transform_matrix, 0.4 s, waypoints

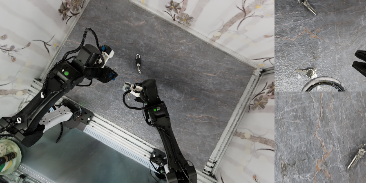R 300 55 116, 23 55 -80, 95 5 31, 18. L 286 186 206, 33 -48 -81, 2 -86 51, 37. Camera 234 31 920, 5 2 -100, 48 -87 1
right matrix: -0.213 0.950 0.230 0.300 0.833 0.053 0.551 0.055 0.511 0.308 -0.802 0.116; gripper: 0.018
left matrix: 0.945 0.016 0.326 0.286 0.180 -0.858 -0.480 0.186 0.272 0.513 -0.814 0.206; gripper: 0.037

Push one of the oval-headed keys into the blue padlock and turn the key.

right matrix: -0.336 0.933 0.128 0.285 0.846 0.239 0.477 0.061 0.415 0.269 -0.869 0.103
left matrix: 0.920 -0.058 0.388 0.278 0.215 -0.751 -0.624 0.168 0.328 0.657 -0.679 0.281; gripper: 0.025
